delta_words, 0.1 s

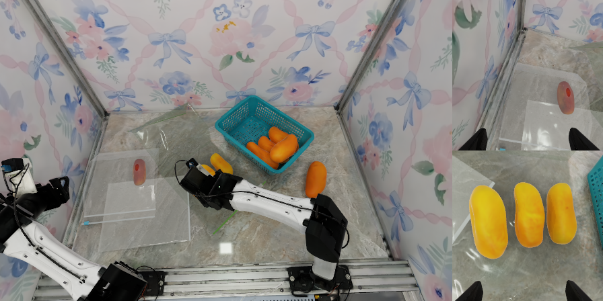R -56 770 365, -12 81 57, 77 -29 57, 68. L -488 619 297, -14 55 82, 96 -12 25, 74. Camera 918, -1 84 55, 100 1 0

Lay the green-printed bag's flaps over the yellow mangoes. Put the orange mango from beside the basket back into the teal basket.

R right 49 up 11 away 4 tipnear 1 cw 7 tipleft 3 open 5 L right 19 down 11 away 19 tipaway 3 cw 1 tipright 8 open 1
